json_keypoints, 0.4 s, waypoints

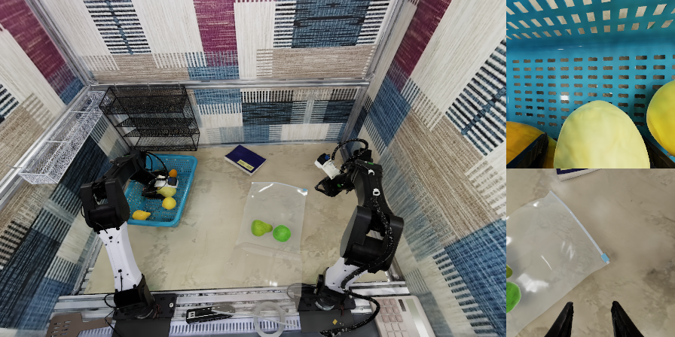R 363 -345 156, 42 44 -79, 60 -79 -13, 36. L 459 322 29, 11 -37 -92, -98 13 -17, 84. Camera -110 -75 883, 62 -1 -79, -4 -100 -2
{"right": {"points": [313.2, -398.4, 251.2, 346.5, -322.9, 159.7, 379.9, -367.2, 152.5]}, "left": {"points": [445.8, 366.1, 140.0, 408.6, 329.0, 20.3, 510.0, 315.4, 38.1]}}

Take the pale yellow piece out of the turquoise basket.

{"right": {"points": [313.3, -398.3, 251.0, 346.6, -322.8, 159.5, 380.1, -367.3, 152.2]}, "left": {"points": [445.6, 365.0, 139.6, 414.4, 328.1, 20.8, 502.6, 315.8, 35.8]}}
